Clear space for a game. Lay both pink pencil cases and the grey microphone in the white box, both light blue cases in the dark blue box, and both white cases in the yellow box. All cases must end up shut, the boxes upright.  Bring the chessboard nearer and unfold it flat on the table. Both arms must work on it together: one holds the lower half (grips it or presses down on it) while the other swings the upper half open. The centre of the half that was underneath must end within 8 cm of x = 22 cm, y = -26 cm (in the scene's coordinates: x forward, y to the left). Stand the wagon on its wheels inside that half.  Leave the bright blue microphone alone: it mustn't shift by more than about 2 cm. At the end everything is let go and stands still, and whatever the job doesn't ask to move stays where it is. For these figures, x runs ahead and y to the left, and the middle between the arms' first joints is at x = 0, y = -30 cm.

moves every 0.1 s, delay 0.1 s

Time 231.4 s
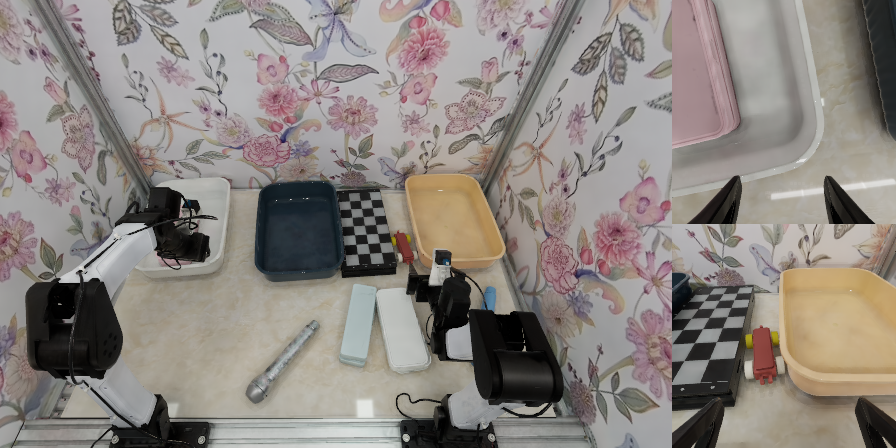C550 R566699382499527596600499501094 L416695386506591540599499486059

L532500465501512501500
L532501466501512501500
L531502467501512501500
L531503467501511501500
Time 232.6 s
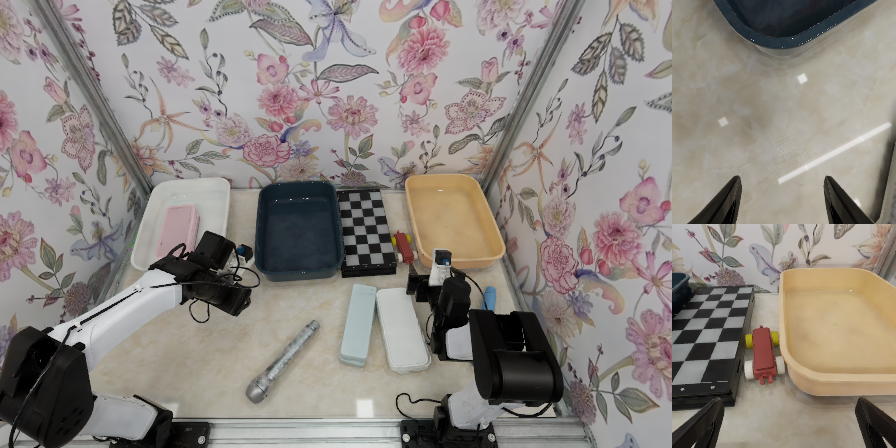C550 R566699382499527596600499501094 L447700355518594530588498452059

L524508466501505502500
L523508467501504501500
L523508468501504501500
L523508469502503501500
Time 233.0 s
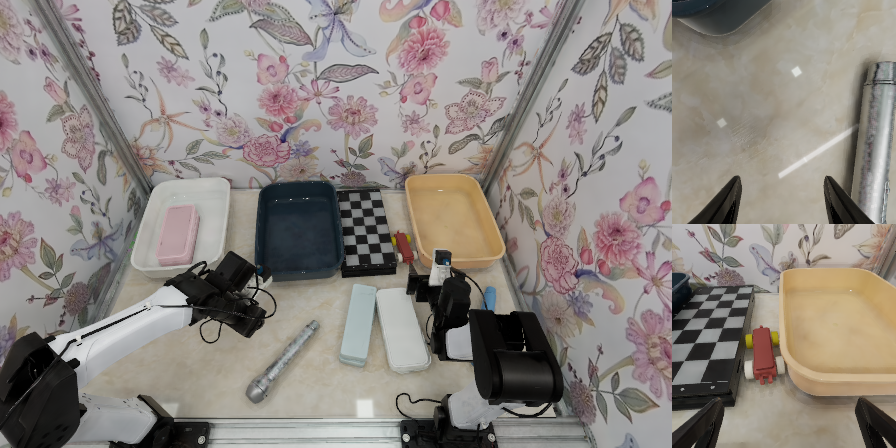C550 R566699382499527596600499501094 L456703344519595526583499444059

L523508470502502501500
L514505481
L511505484503499500500
L510505485503499500500
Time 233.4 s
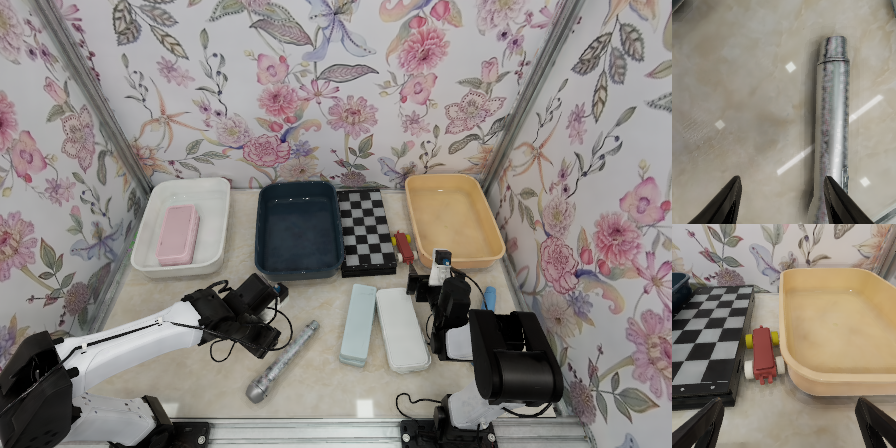C550 R566699382499527596600499501094 L463705336520595525580499440059

L512507482
L508506487
L504507491
L502509492502498502500
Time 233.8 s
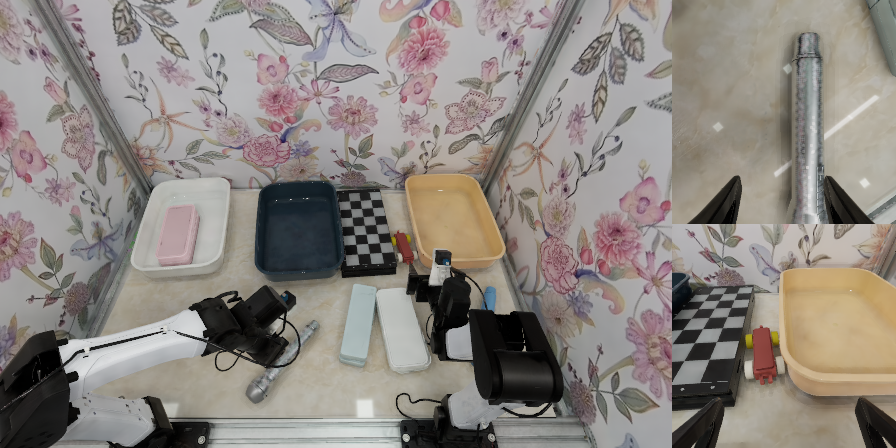C550 R566699382499527596600499501094 L468705332521594525579498439059

L503510490
L502509491
L501508493501499502500
L500508494
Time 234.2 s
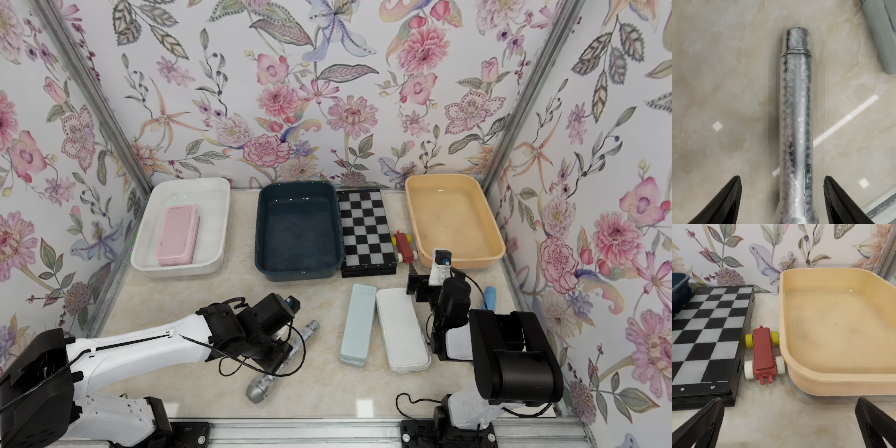C550 R566699382499527596600499501094 L470707329521595525579499439059

L501508493
L501507493502500501500
L499506495
L497506498
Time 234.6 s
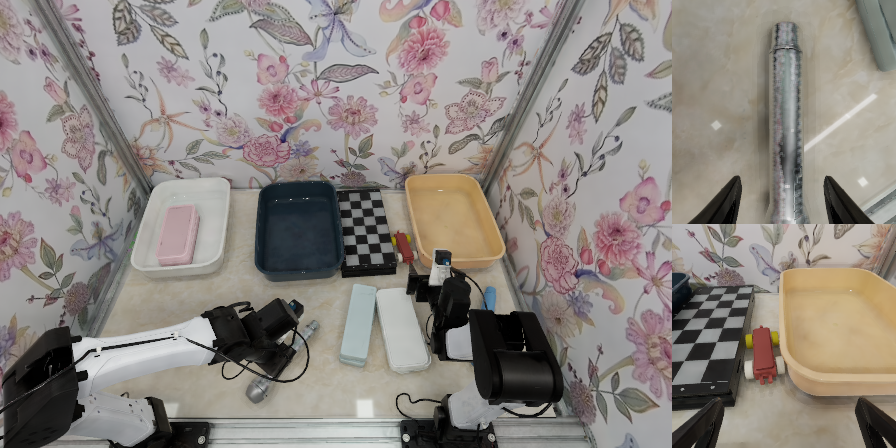C550 R566699382499527596600499501094 L472708327521595524579498439059

L496505499
L495505499
L495505498502500502500
L495505498502500502500
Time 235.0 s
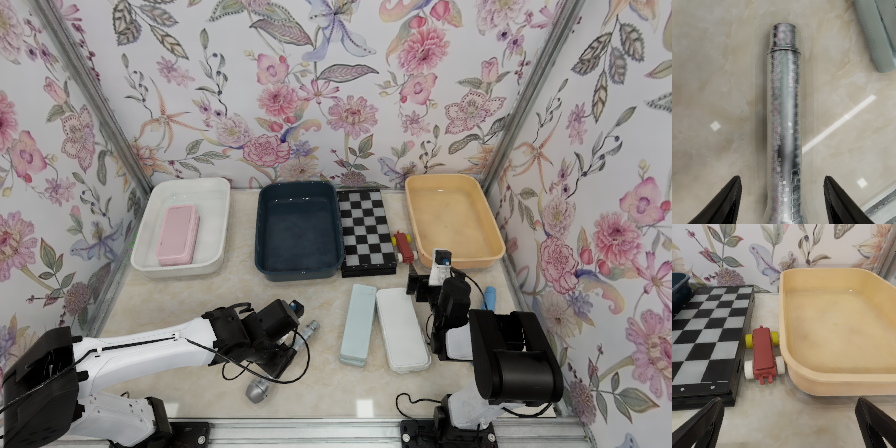C550 R566699382499527596600499501094 L472708327521595525579499439059

L496504498
L498501500
hold
L500498501
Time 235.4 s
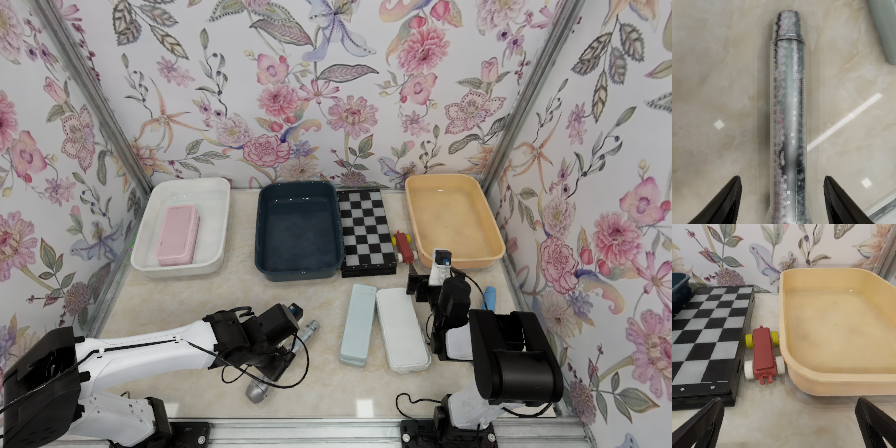C550 R566699382499527596600499501094 L471710327519595526579501439059

hold
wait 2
L502509498
L503520496
L503528497
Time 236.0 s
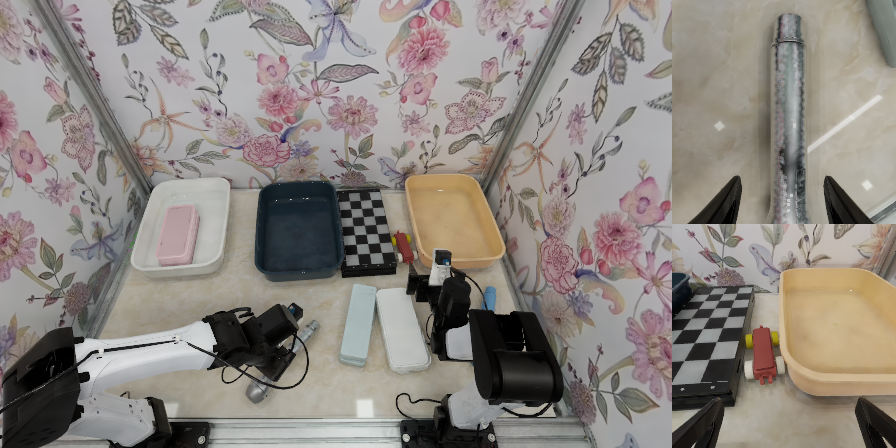C550 R566699382499527596600499501094 L471711326520595526579501439059

L504530499
L505526502
L506520503
L506512504
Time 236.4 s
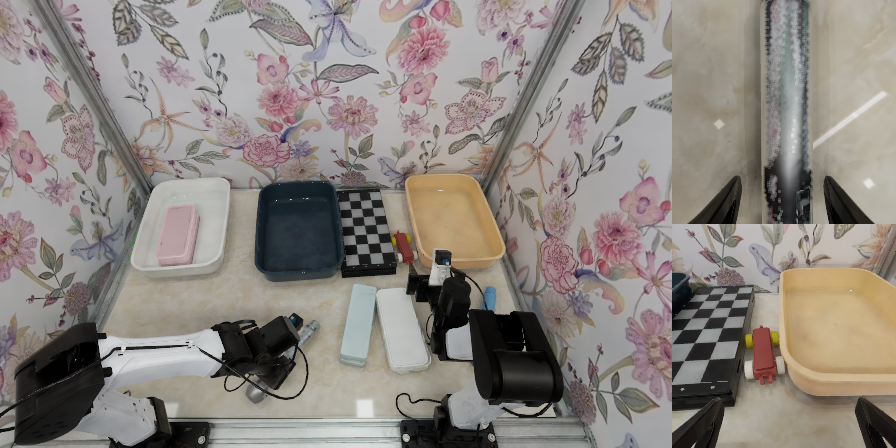C550 R566699382499527596600499501094 L470720325518595525579501439059

L505507503
L503504502
L501504501
L499505500
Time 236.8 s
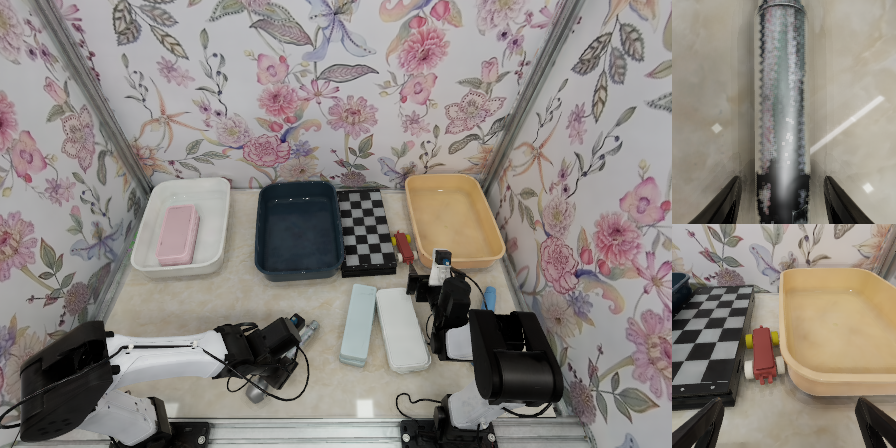C550 R566699382499527596600499501094 L472720326521594527579500439059

L499505500
L498504500499500501460
L499503500500500501460
L499501500500500500460
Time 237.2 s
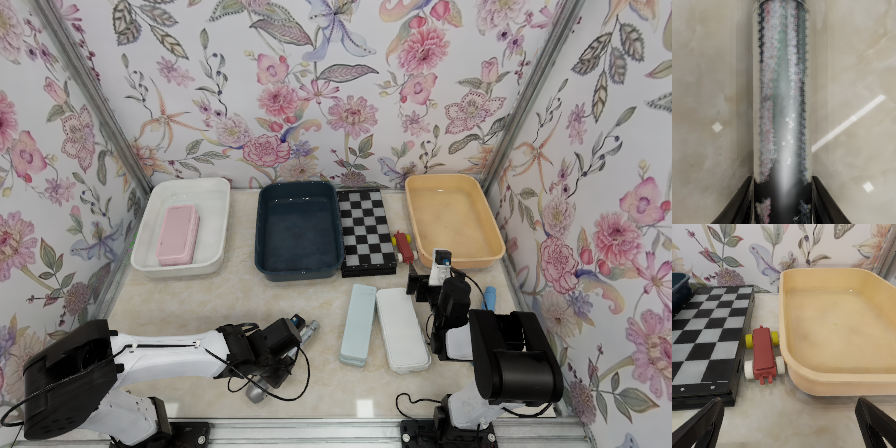C550 R566699382499527596600499501094 L472721326520594526579500439033

L499501500500500500468
L500501500500500500468
L500501500500500500468
L499491500
L500481500
L499467501
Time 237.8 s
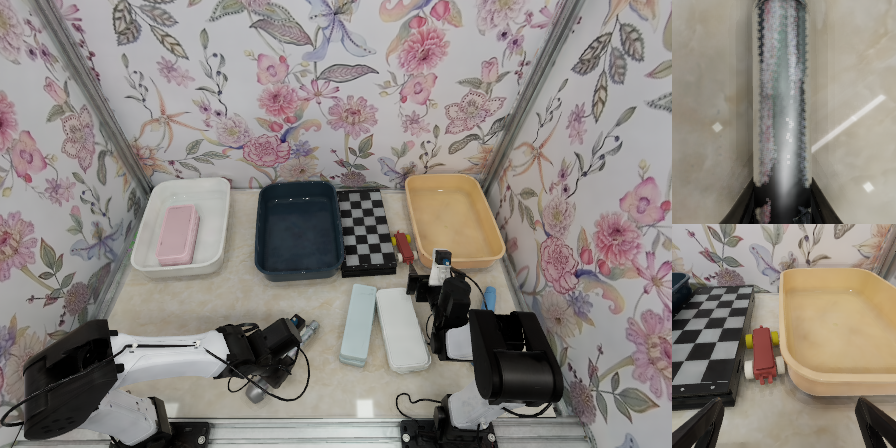C550 R566699382499527596600499501094 L471721326519595526579501439033

L499454503500499500490
L497448509501498499490
L491450513500497500490
L488467509499497501490
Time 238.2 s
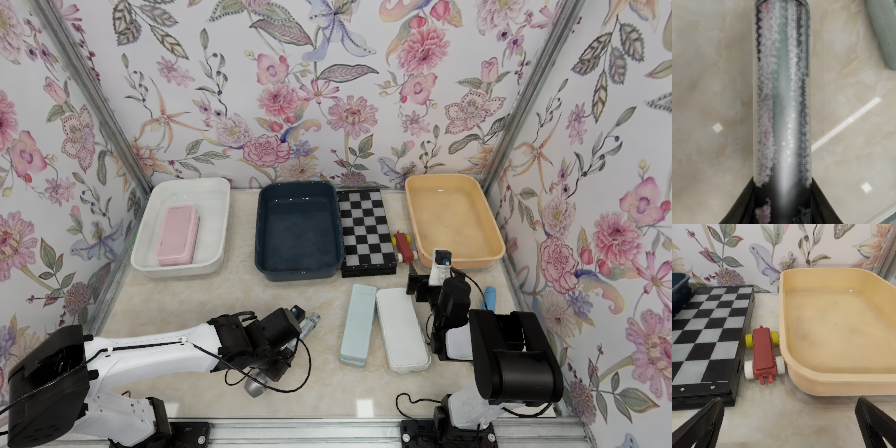C550 R566699382499527596600499501094 L472709329520594528581500441033

L490480503
L494489497
L498490498
L501488500
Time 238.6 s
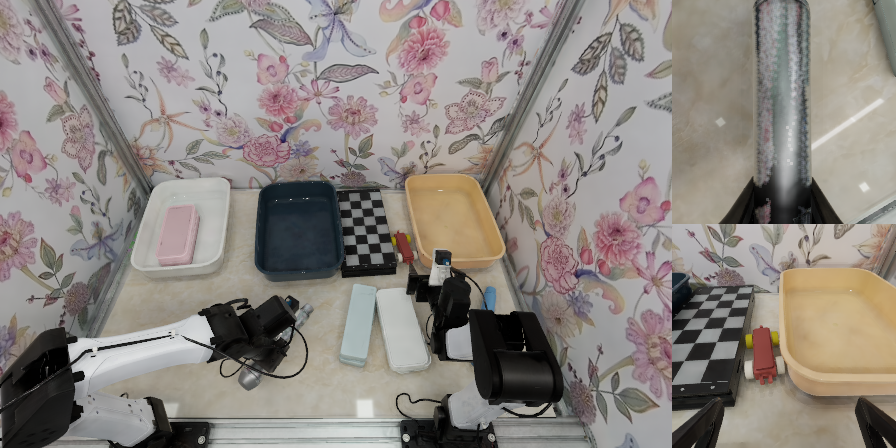C550 R566699382499527596600499501094 L469707329517595526582502442033

L502488501
L503488501
L503491501
L502496500
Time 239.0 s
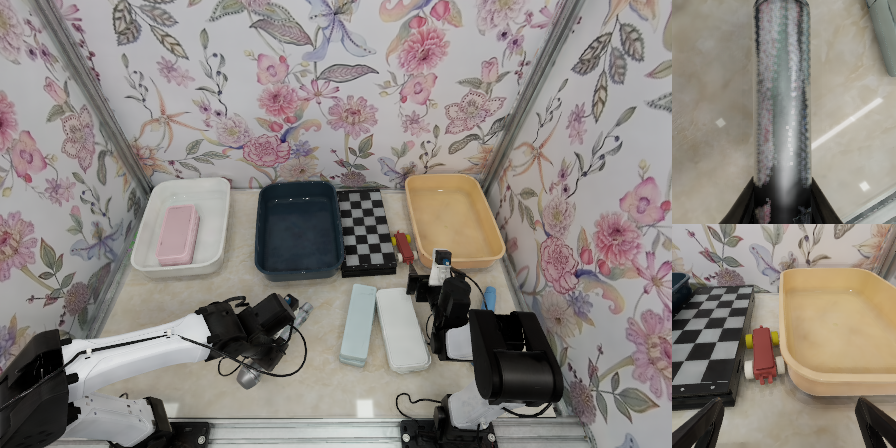C550 R566699382499527596600499501094 L469704329519595527581501442033

hold
hold
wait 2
L496489507
L492478513501498501490
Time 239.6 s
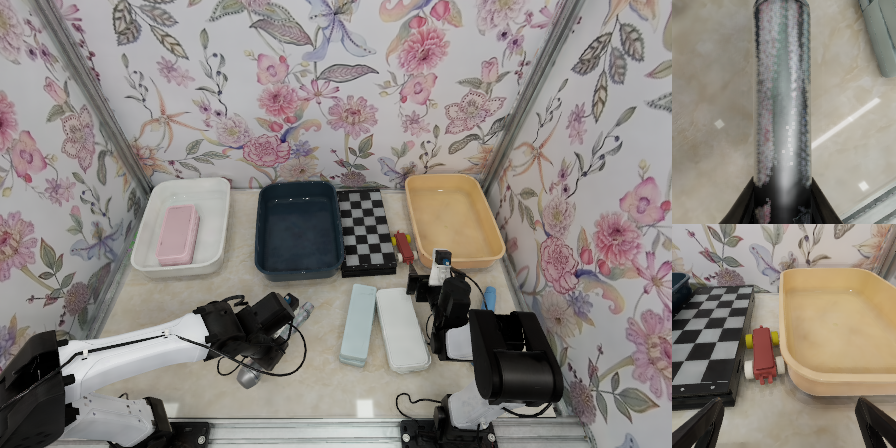C550 R566699382499527596600499501094 L469703329519595526581500441033

L486473522501497501490
L482476525501497501490
L476484526500497502490
L475490526499498503490
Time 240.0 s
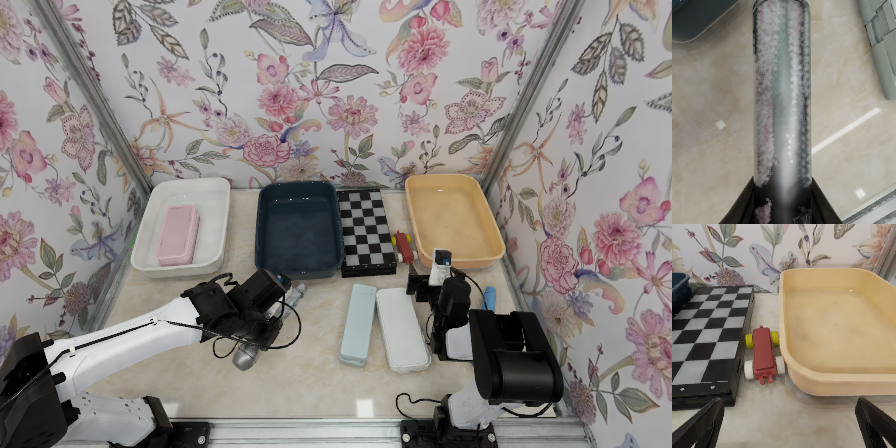C550 R566699382499527596600499501094 L464695339518594530585501447033

L476492527499498502490
L478493529499498502490
L479497530498498502490
L480499530498497503490
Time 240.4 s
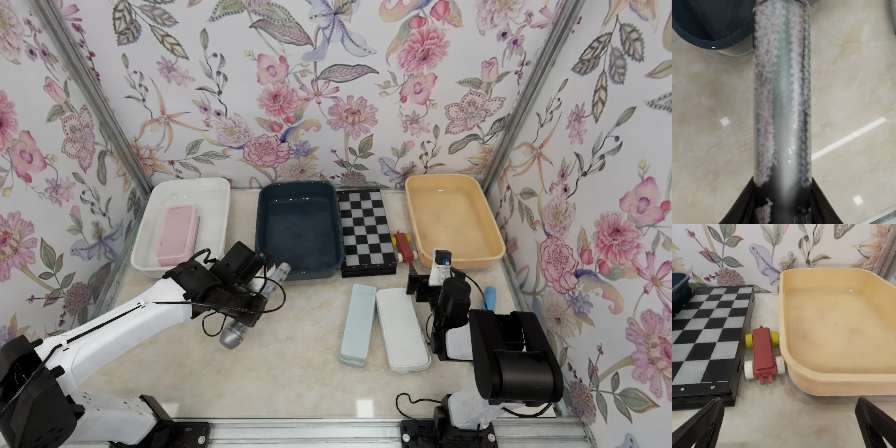C550 R566699382499527596600499501094 L456690350515594532588502453033

L480500530498497502490
L480500531499496502490
L479501532499495502490
L480502533499495502490
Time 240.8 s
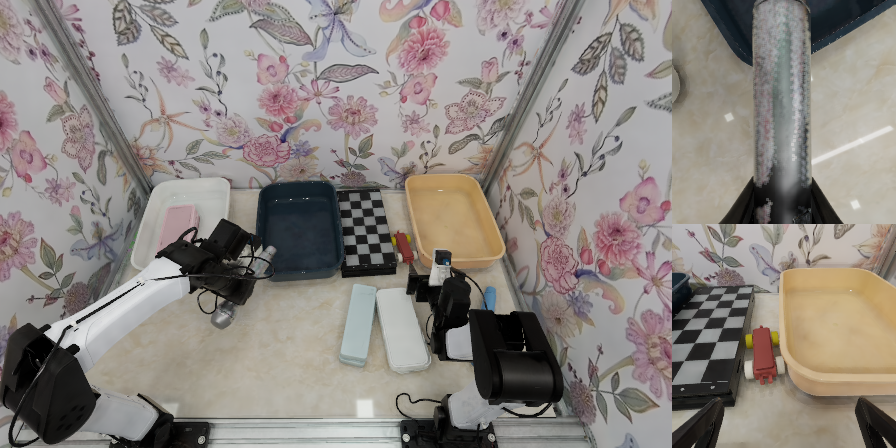C550 R566699382499527596600499501094 L448689361511594533592503460033

L480502533499495502490
L480502533499494502490
L480502533498493501490
L479503533498493501490
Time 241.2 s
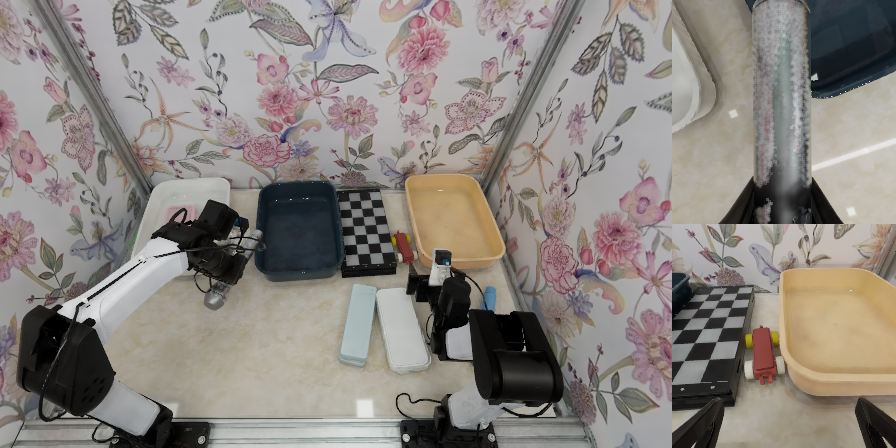C550 R566699382499527596600499501094 L441688372507594534595505468033

L479505533498493501490
L479506532498493502490
L479507532498493502490
L479507533498492502490
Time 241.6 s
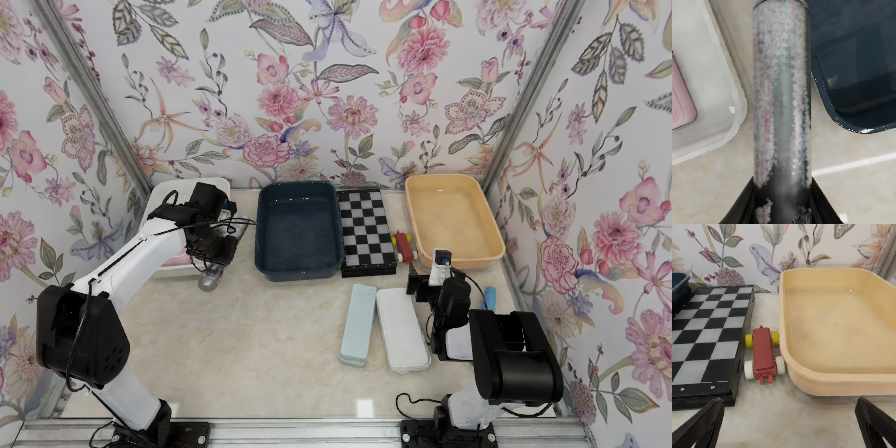C550 R566699382499527596600499501094 L433687384503594534597505477033

L478509533498492502490
L477510533498492502490
L477512533498491502490
L476514533498491502490
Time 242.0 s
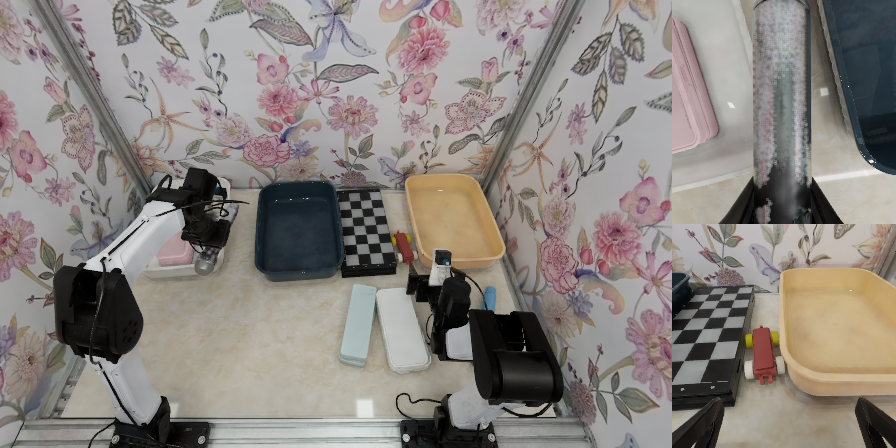C550 R566699382499527596600499501094 L426688395500594534599506485033

L476516532498491503490
L476518531498491503490
L476521531497491503490
L476523531497490502490
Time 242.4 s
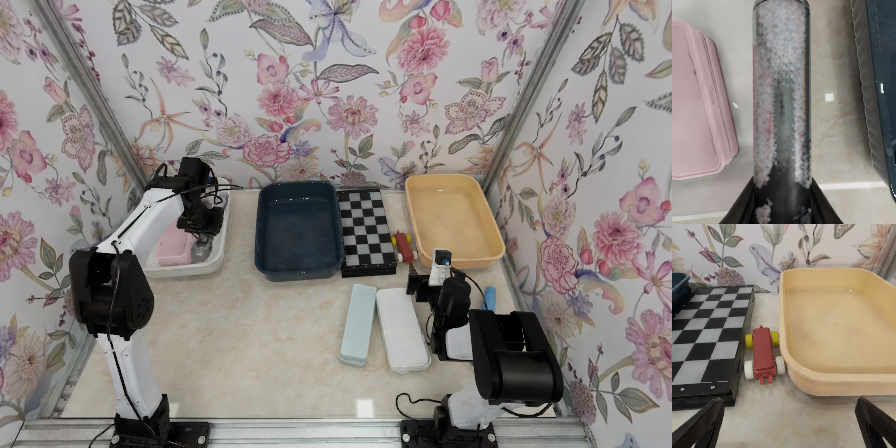C550 R566699382499527596600499501094 L419690407496594535599507493033

L477528530497491502490
L477531527497491502490
L480536524497492502490
L482539523498492502490
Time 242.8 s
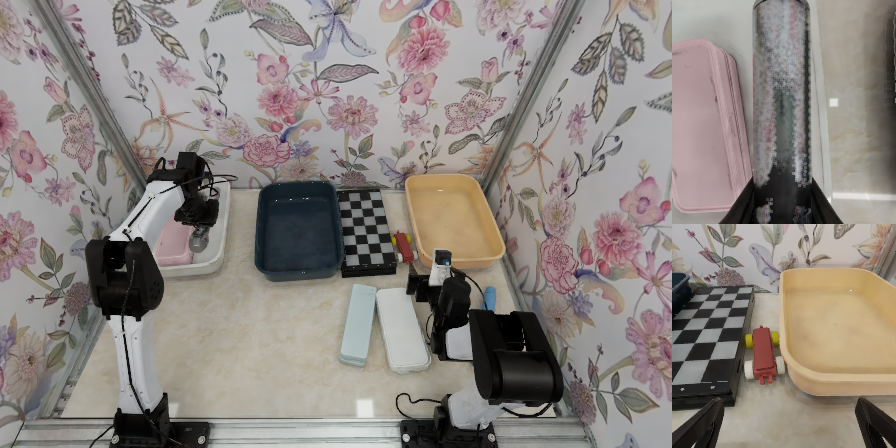C550 R566699382499527596600499501094 L412697417492594534600508500033

L485543519498492501490
L488542518499493501490
L491534515500494501490
L494529512502495502490
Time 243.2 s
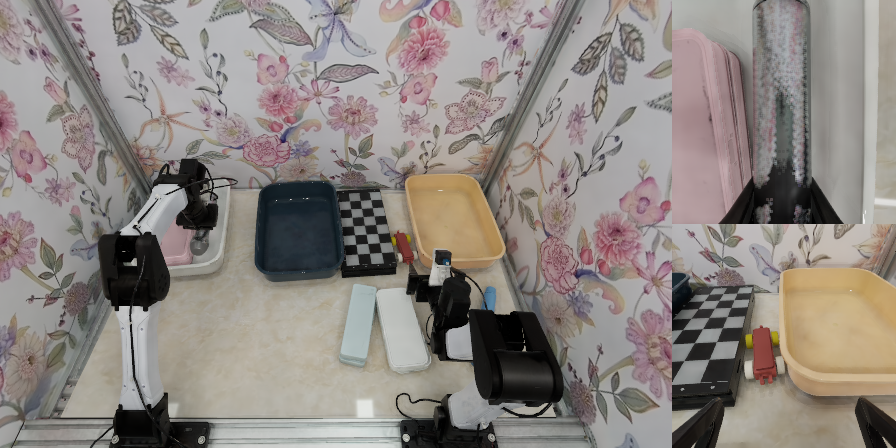C550 R566699382499527596600499501094 L408708420490595529599509505033

L496525510502496502490
L497526508502496501490
L497529505500496501490
L497531502498497501490
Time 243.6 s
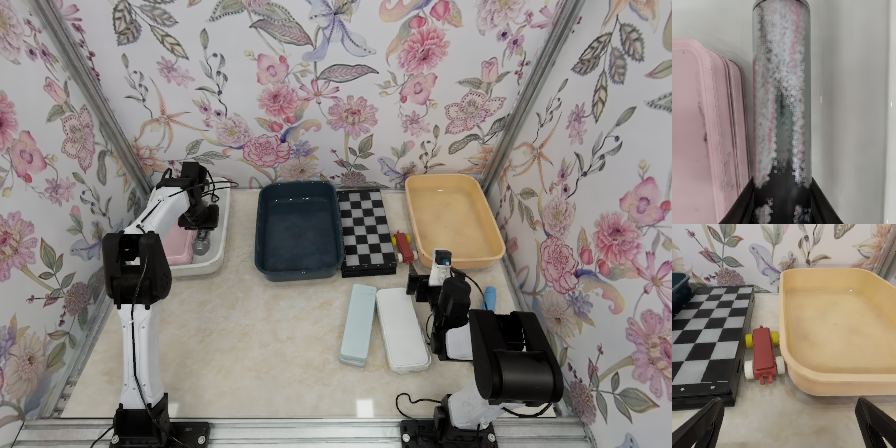C550 R566699382499527596600499501094 L408710423489594533599509507033

L497531500498497501490
L497530499498497501490
L498529499498497501490
L497527500498497501490
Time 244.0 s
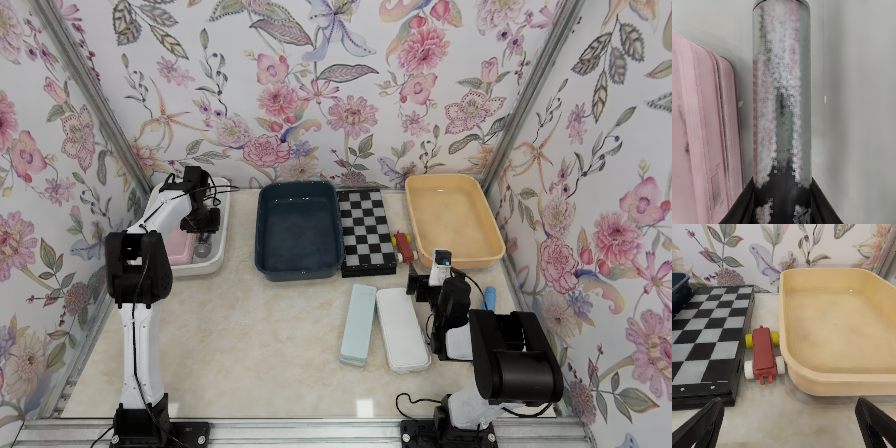C550 R566699382499527596600499501094 L407714423489594532599509507033

L497526500498497501490
L498525498498497501490
L497524497498497501490
L498522497498498501490
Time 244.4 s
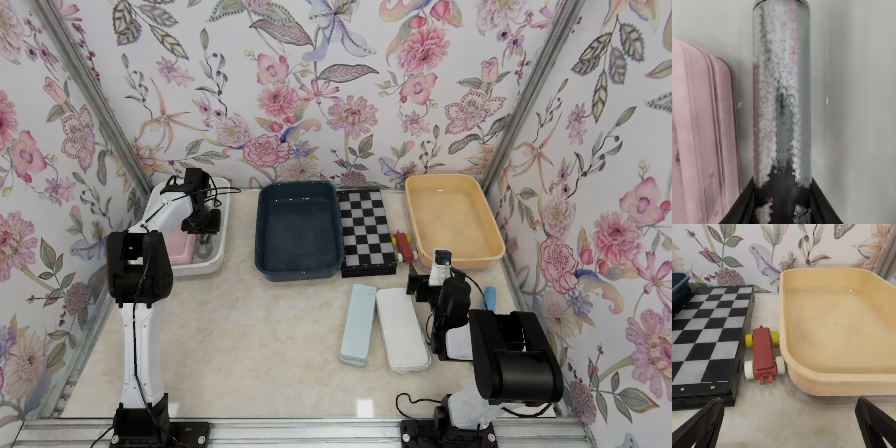C550 R566699382499527596600499501094 L407716424489594533599509508033

L498519498498498501490
L498517498498498501490
L498517498498498501490
L498517497498498501514
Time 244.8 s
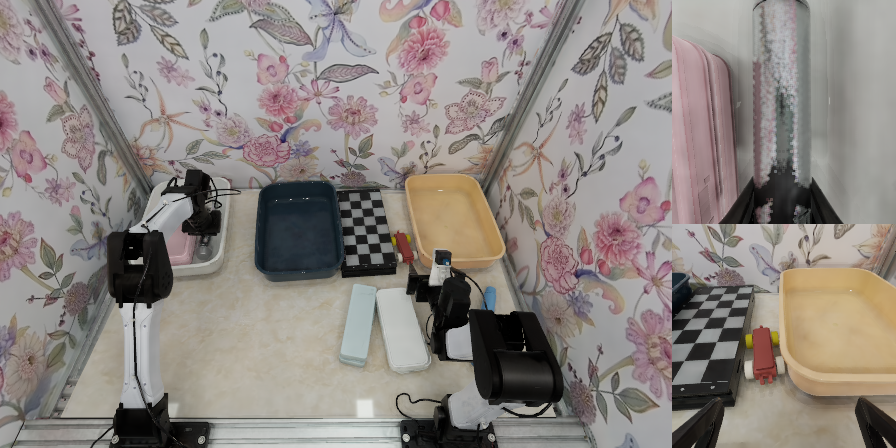C550 R566699382499527596600499501094 L407717424489594533599509508033

L498513497498498501512
L499507499499499501510
hold
hold
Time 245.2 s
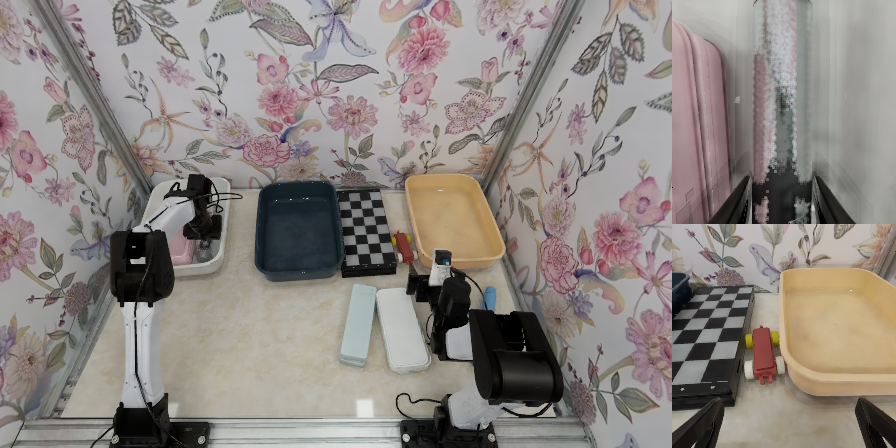C550 R566699382499527596600499501094 L406721423487594531599510510044

hold
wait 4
R494497489496499501500 L503487495
R487493478492499502500 L504475491
R482494468485498504500 L503462490
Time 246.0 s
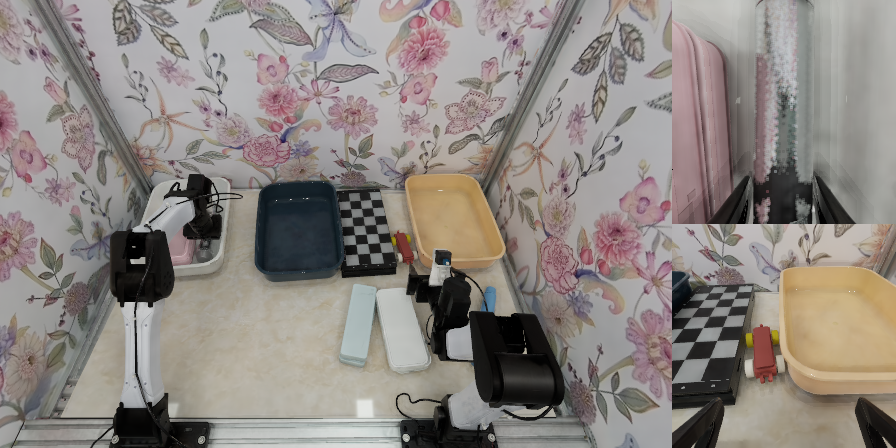C550 R565696381498527596600500502094 L406721422487594530599511510044

R479505461478498506500 L501449491502500499500
R482523459469498507500 L500436491505499499500
R484531460464498506500 L499429491508499498500
R485528462464497506500 L496431485509499497500
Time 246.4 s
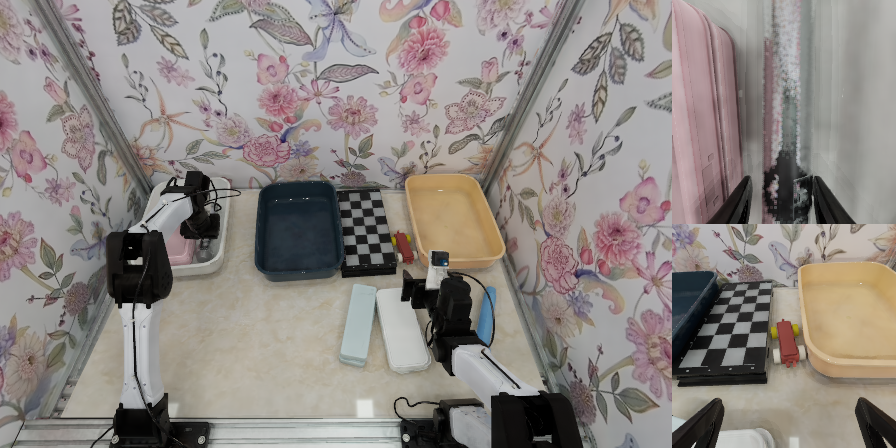C550 R558692371492540591600506507094 L406712419487595529599511510044

R484524461465496506500 L495438480509499497500
R483522458465495506500 L492451470507499496500
R481519456466494506500 L489460467507498496500
R479516454468494506500 L488466467508499496540
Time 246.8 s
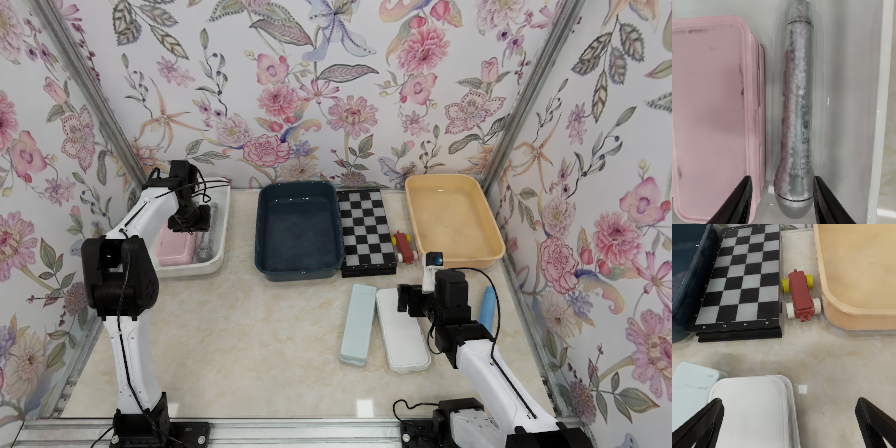C550 R554696363486565575599512508094 L404699411488594533599508512044

R477514452469493506500 L488467469510499496540
R477515451473494506500 L489468471512500496531
R479516452477495505500 L489469471513500496511
R486512464484497504500 L494473483511501497506
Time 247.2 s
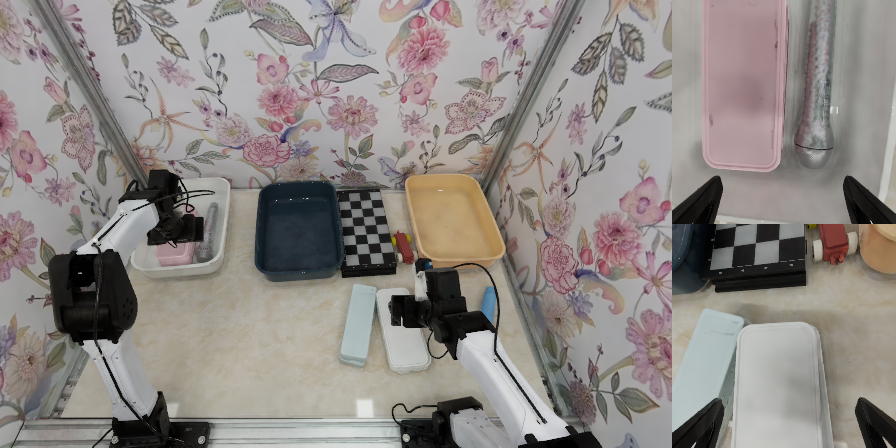C550 R547700352478580556598519511094 L400695399489592537598505517092

R493507477490499503500 L495475486510502498500
R498503487494501502500 L496478488509503498500
R498502491496500501500 L495482482508503498500
R498500493497500501500 L496482486507502499500
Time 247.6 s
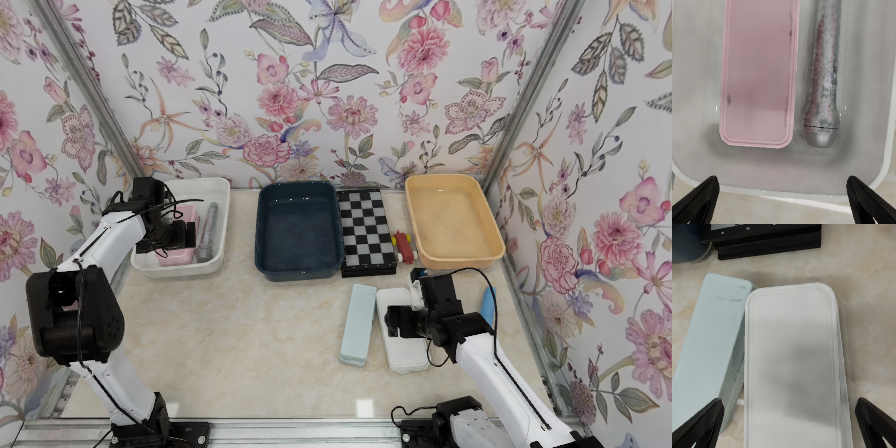C550 R546701347477583550597521510094 L397693393490591540598503518092

R497500494497500501500 L497482490508502499500
R498499496 L499484493507503499500
R498499498 L498487491506503499500
R499498500 L498486492506502499500
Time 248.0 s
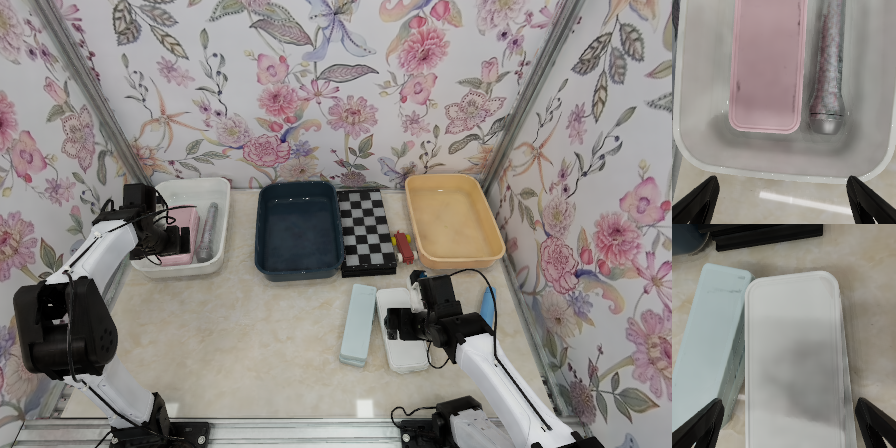C550 R545702346476585547597522510094 L396692389491590542598502518092

R499497502 L498485492506502500500
R499496502 L499485493506503500500
R499497502 L498486492506503500500
L499487494506502499500
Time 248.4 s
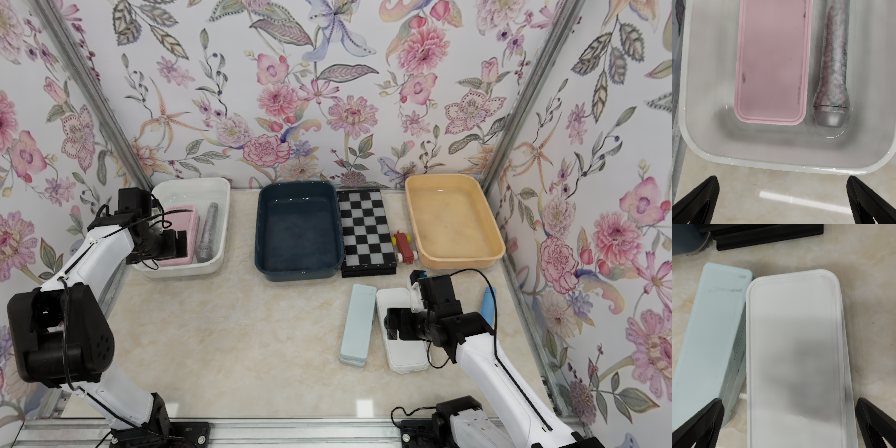C550 R545702346476585548597522510094 L395691386490590543598502518092

L500487497506502499500
L501486500506503499500
L502486501505503500500
L502486500505503500500
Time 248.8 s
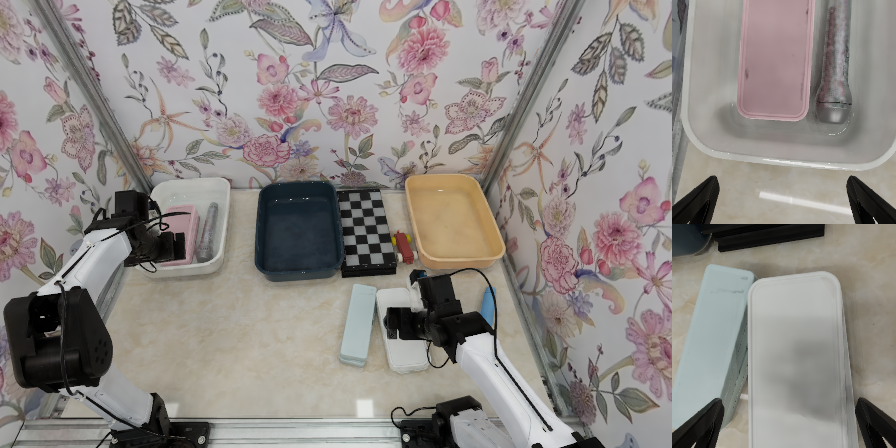C550 R545702346476585548597522510094 L395692386491590543598501518092

L502486500505502500500
L501488500504502500500
L501493500503501500500
hold
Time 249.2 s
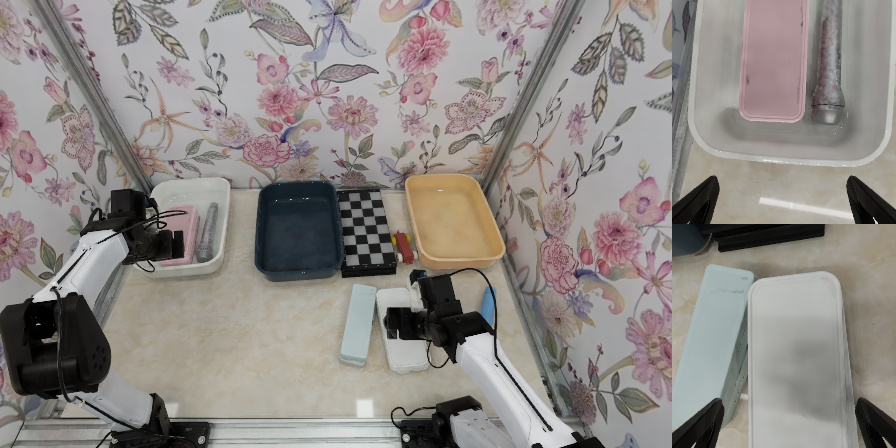C550 R545702346476585548597522510094 L395688386491588547599501517092

hold
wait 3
R502504500500499500500
R504508500501498500500
R504511499
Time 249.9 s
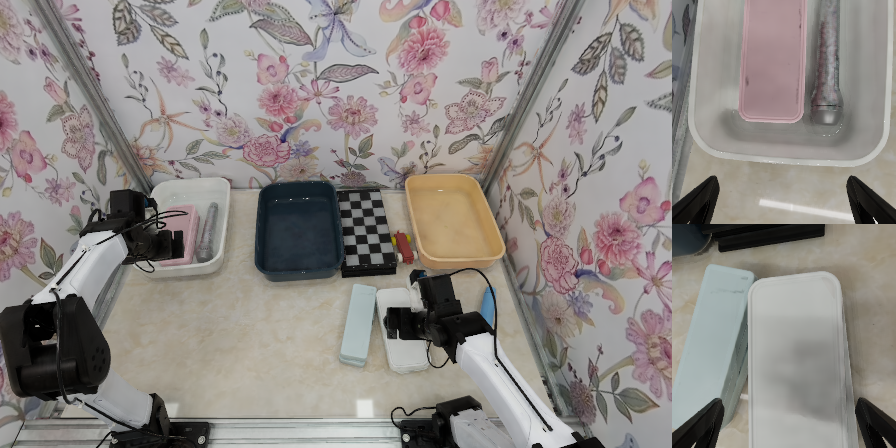C550 R545701346476584548597522510094 L395688386492588548599500516092

R503514498
R502518497
R502520498
R501520498
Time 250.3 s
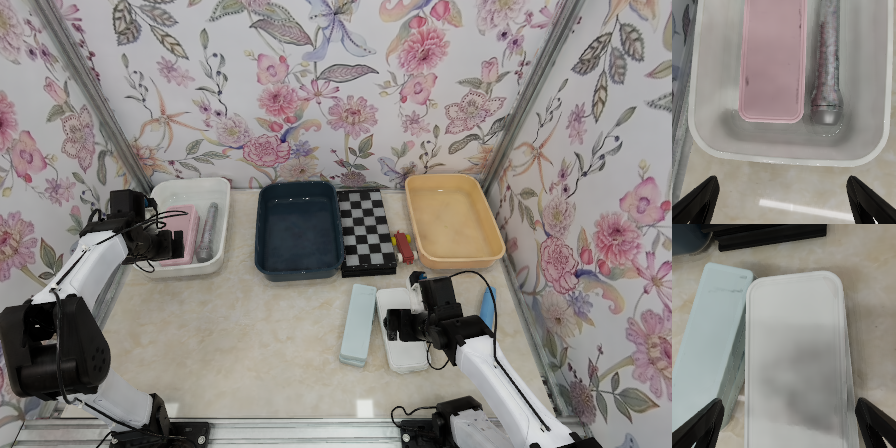C550 R545704346475583549597522512094 L395688386492588548599500516092

R500519498
R498515498
R496513497
R497512497498500498500
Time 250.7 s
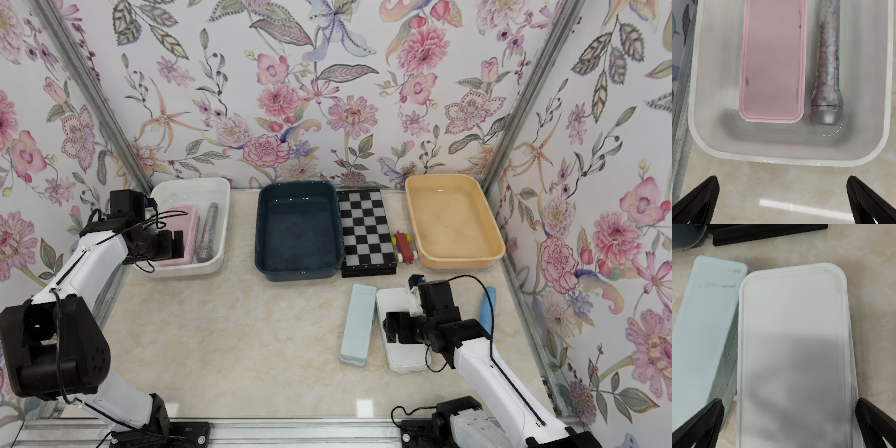C550 R544706346474583550597523512094 L395688386492588548599500516092

R497513496498500497500
R500515496498501494500
R502516496498502492500
R504518496498502489500
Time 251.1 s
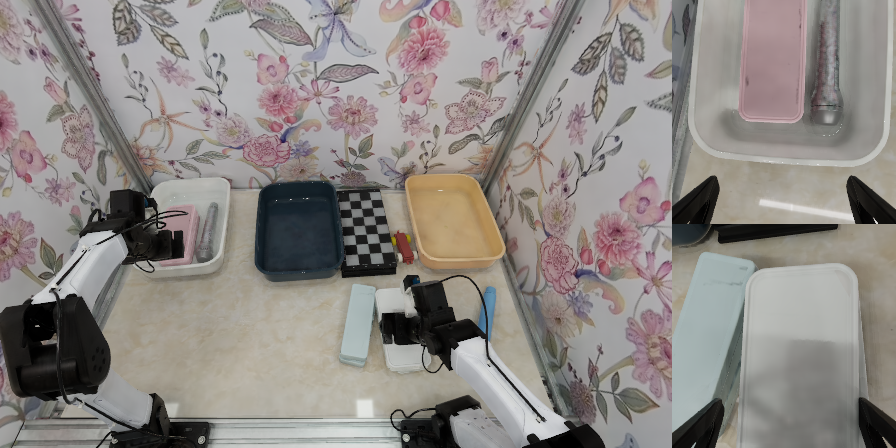C550 R542707346476584550597519514094 L395688386492588548599500516092

R506519496499503487500
R508519497499503486500
R511519497500503485500
R512516498500504488500
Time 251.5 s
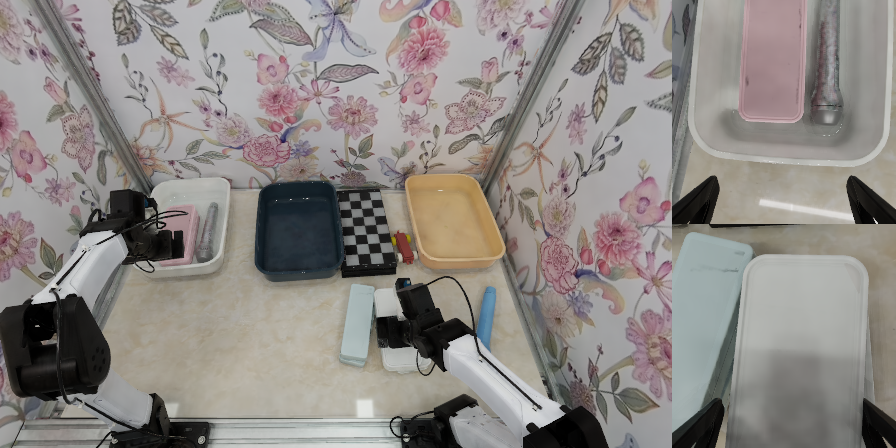C550 R541710346485585550598508515094 L395688386492588548599500516092

R511513498500504492500
R510510498499504495500
R509510497499503496500
R508510496498502496460
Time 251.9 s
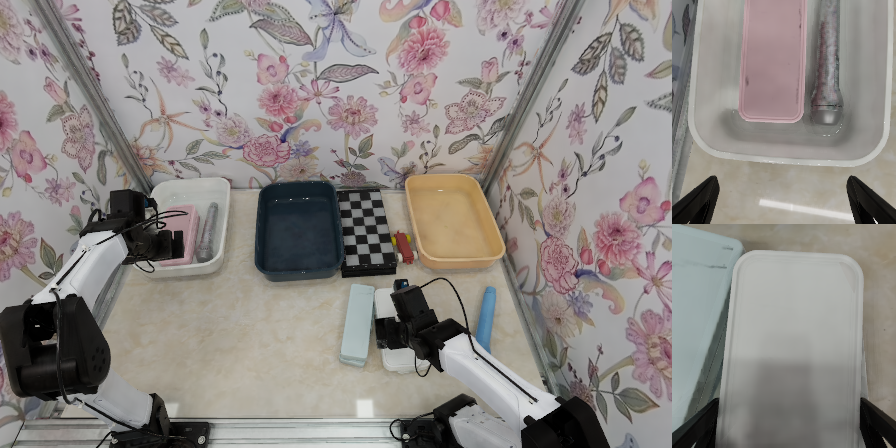C550 R542711346489585551599504514094 L395688386492588548599500516092

R508510496498502496460
R507510495498501496460
R507509495498501497460
R507509495497501497460
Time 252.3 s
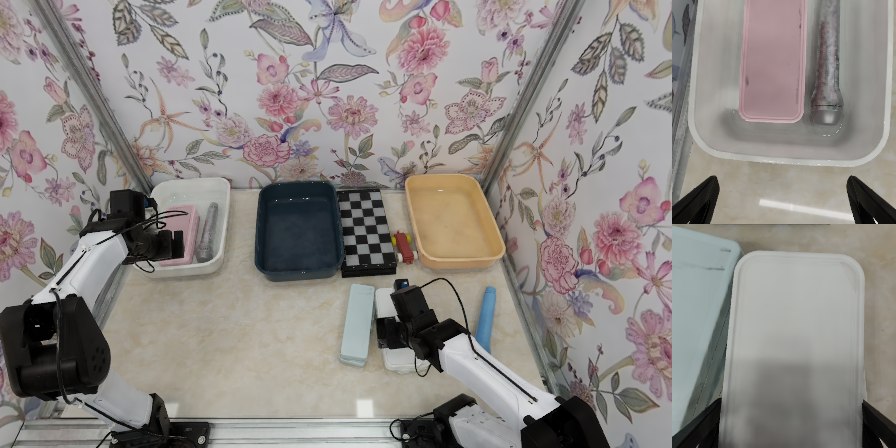C550 R542711347490585552599504514090 L395688386492588548599500516092

R507500495497501497490
R507490496497501497490
R510478501497501497490
R512466508498501497490
R514461519
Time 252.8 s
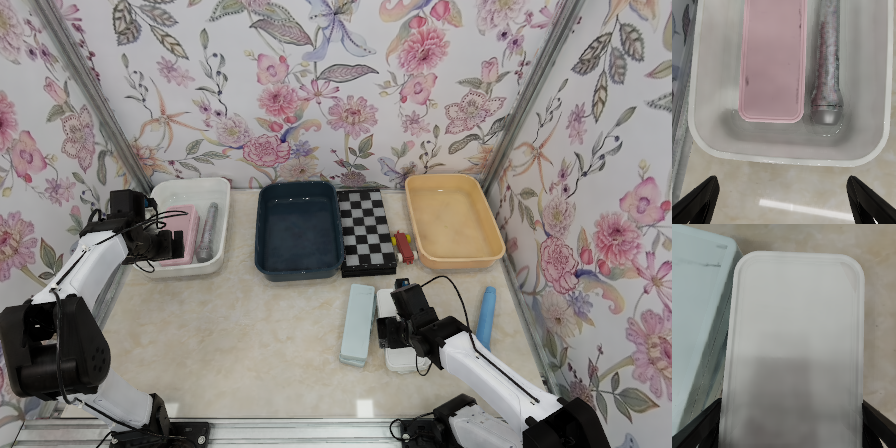C550 R544707347492587549599502512090 L395688386492588548599500516092

R515462525
R510478516
R504490506497496499490
R498496499498496500490
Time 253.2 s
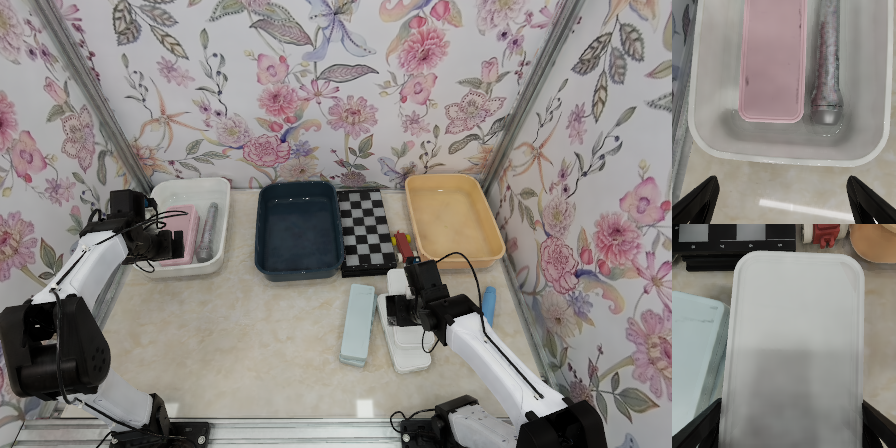C550 R548699353495586551600501509090 L395688386492588548599500516092

R498496499498497501490
R498494502500497501490
R497493502500497501490
R498493503
